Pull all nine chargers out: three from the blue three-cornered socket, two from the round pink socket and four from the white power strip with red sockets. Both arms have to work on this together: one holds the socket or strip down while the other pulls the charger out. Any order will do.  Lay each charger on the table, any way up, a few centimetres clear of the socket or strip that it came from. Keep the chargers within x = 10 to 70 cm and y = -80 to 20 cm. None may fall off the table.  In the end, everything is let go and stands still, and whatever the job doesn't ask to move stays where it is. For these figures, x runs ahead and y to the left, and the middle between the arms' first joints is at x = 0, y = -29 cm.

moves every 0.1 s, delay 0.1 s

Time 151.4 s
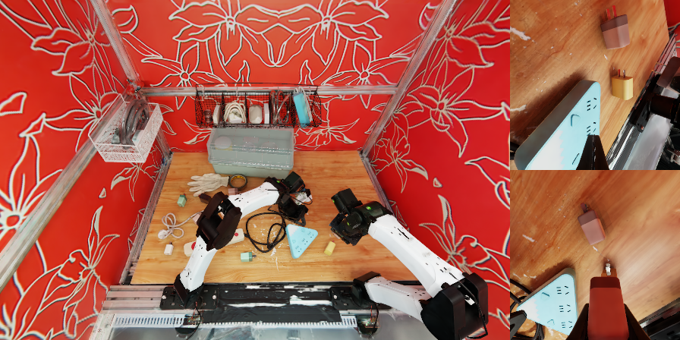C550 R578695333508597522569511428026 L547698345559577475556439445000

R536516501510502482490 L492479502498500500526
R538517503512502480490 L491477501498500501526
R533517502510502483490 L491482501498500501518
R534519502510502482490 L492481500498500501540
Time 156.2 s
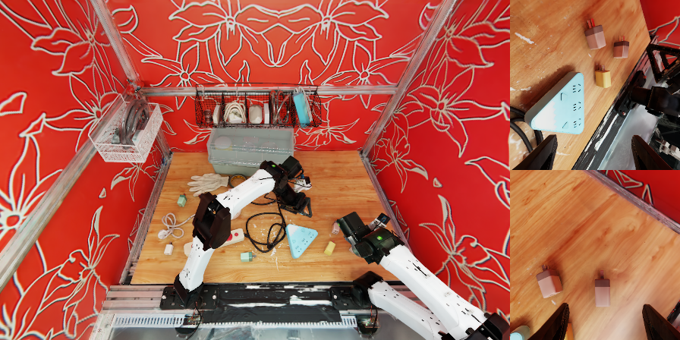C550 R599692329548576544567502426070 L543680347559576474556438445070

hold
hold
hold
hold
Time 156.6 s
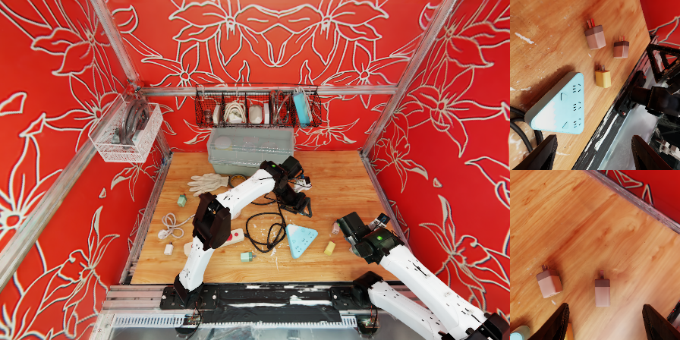C550 R599692329548576544567502426070 L543680347559576474556438445070

done
